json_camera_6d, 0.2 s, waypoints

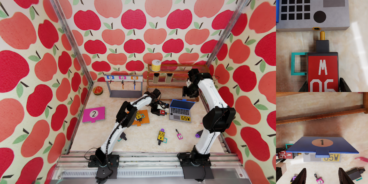R 372 33 860, 3 48 88, 99 12 -10, 52. L 181 175 981, 48 63 60, -19 75 -63, 44. Camera 889, 0 -64 -77
{"right": {"position": [0.372, 0.033, 0.860], "rotation": [0.155, -0.871, 0.466, 0.987, 0.121, -0.104], "gripper": 0.052}, "left": {"position": [0.181, 0.175, 0.981], "rotation": [0.854, -0.191, -0.484, -0.191, 0.749, -0.634], "gripper": 0.044}}

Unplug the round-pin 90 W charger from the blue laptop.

{"right": {"position": [0.372, 0.032, 0.860], "rotation": [0.155, -0.871, 0.466, 0.987, 0.121, -0.104], "gripper": 0.052}, "left": {"position": [0.169, 0.152, 0.949], "rotation": [0.859, -0.240, -0.453, -0.124, 0.760, -0.638], "gripper": 0.000}}
